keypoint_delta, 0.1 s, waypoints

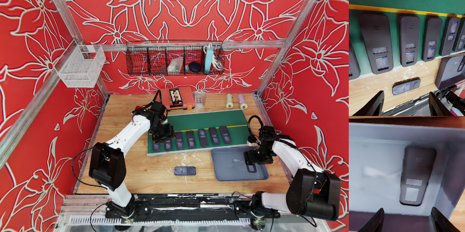R 395 806 306, -4 100 1, 100 4 8, 67. L -39 727 404, 45 89 2, 89 -45 8, 61. Camera 864, -2 79 61, 100 2 0

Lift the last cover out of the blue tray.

R504505497503503502513498493 L500500500504498500496502500
